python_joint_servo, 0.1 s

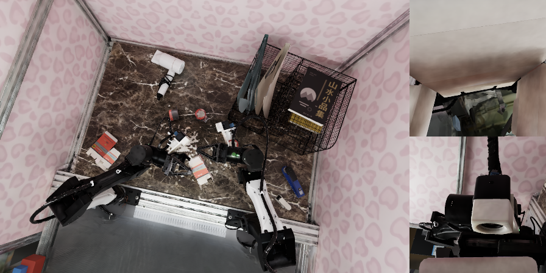R joints 21 79 41 47 -73 89, 244 -38 285, -7 100 3, 14 4 -99, 78. L joints -39 80 31 62 60 -85, 172 -20 263, -16 -98 10, -23 14 96, 96. Camera 159 -73 1068, 17 4 -98, 20 -98 0
right.servo_j([0.371, 1.384, 0.714, 0.822, -1.265, 1.561])
right.gripper.move(0.078)
left.servo_j([-0.674, 1.402, 0.544, 1.074, 1.054, -1.489])
left.gripper.move(0.096)

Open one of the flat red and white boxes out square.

right.servo_j([0.373, 1.378, 0.705, 0.814, -1.260, 1.557])
right.gripper.move(0.067)
left.servo_j([-0.689, 1.289, 0.602, 0.710, 1.012, -1.411])
